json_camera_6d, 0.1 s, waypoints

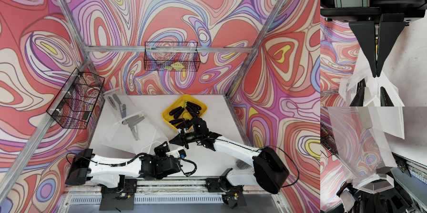R 65 203 754, -95 26 17, 30 91 29, 2. L 33 216 729, 24 -40 88, 30 90 32, 21. Camera 892, 0 -64 -77
{"right": {"position": [0.065, 0.203, 0.754], "rotation": [0.080, -0.324, 0.943, 0.304, 0.909, 0.286], "gripper": 0.002}, "left": {"position": [0.033, 0.216, 0.729], "rotation": [0.922, -0.192, -0.336, 0.305, 0.896, 0.324], "gripper": 0.021}}

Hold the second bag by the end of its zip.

{"right": {"position": [0.064, 0.203, 0.755], "rotation": [0.077, -0.322, 0.944, 0.297, 0.911, 0.286], "gripper": 0.000}, "left": {"position": [0.037, 0.218, 0.731], "rotation": [0.923, -0.180, -0.340, 0.287, 0.910, 0.300], "gripper": 0.022}}
